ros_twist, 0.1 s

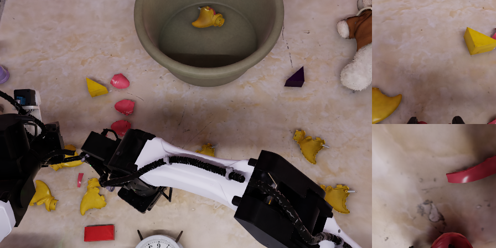R 185 109 19, -1 -1 -100, 83 -56 0, 29. L 305 325 90, 75 5 -66, 6 -100 -1, 31. Camera -7 -1 850, 39 4 -92, 2 -100 -4

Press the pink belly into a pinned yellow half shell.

right_twist: {linear: {x: 0.002, y: 0.005, z: 0.005}, angular: {x: 0.00, y: 0.00, z: 0.00}}
right_gripper: {position: 0.030}
left_twist: {linear: {x: -0.003, y: 0.000, z: -0.003}, angular: {x: 0.00, y: 0.02, z: 0.00}}
left_gripper: {position: 0.025}
